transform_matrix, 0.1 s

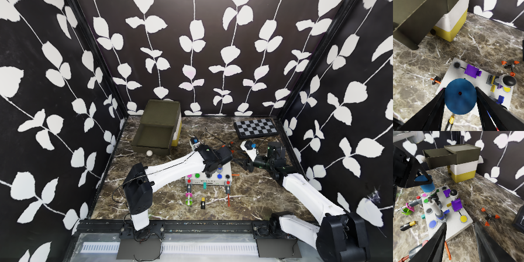R 291 -144 190, 49 77 -40, 84 -54 0, 50. L 270 53 188, 58 23 -78, 40 -91 3, 53. Camera -118 68 886, 63 -1 -77, 0 -100 1
right matrix: 0.218 0.842 0.494 0.291 0.337 -0.540 0.771 -0.144 0.916 -0.002 -0.401 0.190; gripper: 0.050
left matrix: 0.705 0.404 0.583 0.270 0.332 -0.914 0.231 0.053 0.626 0.031 -0.779 0.188; gripper: 0.053

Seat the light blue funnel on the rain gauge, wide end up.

right gripper: 0.051
left matrix: 0.703 0.404 0.585 0.270 0.333 -0.914 0.231 0.053 0.628 0.032 -0.777 0.184; gripper: 0.043
